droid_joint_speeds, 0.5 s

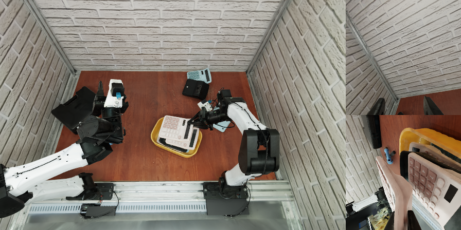R joints 2 90 61 -58 -59 15, 269 -149 165, -1 86 -51, -20 -50 -84, 14. L joints -57 61 49 37 -68 48, 277 156 423, 97 20 15, 25 -87 -43, 45. Camera -122 -48 911, 50 -2 -86, -1 -100 2

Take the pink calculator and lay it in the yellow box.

[-0.04, -0.07, -0.33, 0.40, 0.03, 0.13, 1.00, 0.00, 0.00, 0.00, 0.00, -0.02, -0.01, 0.53]
